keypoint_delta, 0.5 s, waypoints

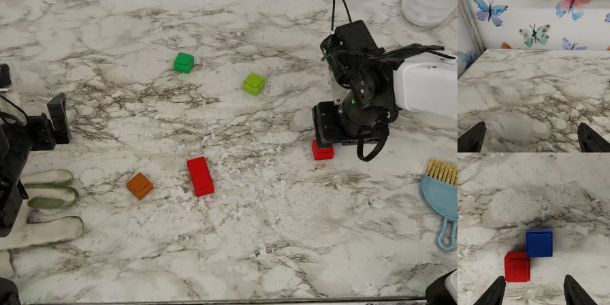R 190 644 424, -1 96 28, 99 -2 10, 63. L -322 594 456, -4 28 96, 100 0 4, 91. Camera 697, 0 86 52, 100 0 0

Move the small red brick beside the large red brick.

R494508508503505469494508469
